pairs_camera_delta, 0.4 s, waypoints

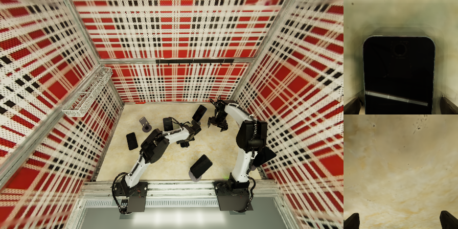R 341 110 818, -3 70 71, 93 28 -24, 93. L 95 197 853, -7 32 95, 98 -17 13, 93. Camera 799, 0 -63 -77

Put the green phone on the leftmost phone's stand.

R: position x=+0 y=+0 z=+0 rotation rx=+0.0 ry=-0.4 rz=+0.0 grip=+1 | L: position x=+1 y=+1 z=+1 rotation rx=-0.1 ry=+0.6 rz=-0.5 grip=-62
